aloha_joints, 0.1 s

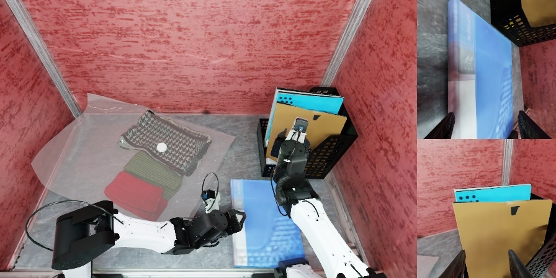R joints 9 61 43 11 30 5, 369 -332 294, 92 -37 -12, -38 -93 0, 44. L joints -73 108 56 18 -17 -77, 184 -155 78, 50 -68 -54, -5 -64 77, 74. Camera -127 -60 872, 64 -1 -77, 0 -100 1
[-1.275, 1.884, 0.972, 0.313, -0.296, -1.339, 0.78, 0.152, 1.071, 0.746, 0.188, 0.526, 0.085, 0.46]

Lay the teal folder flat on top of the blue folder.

[-1.226, 1.685, 0.861, 0.113, -0.276, -1.298, 0.78, 0.152, 1.071, 0.746, 0.188, 0.526, 0.085, 0.47]
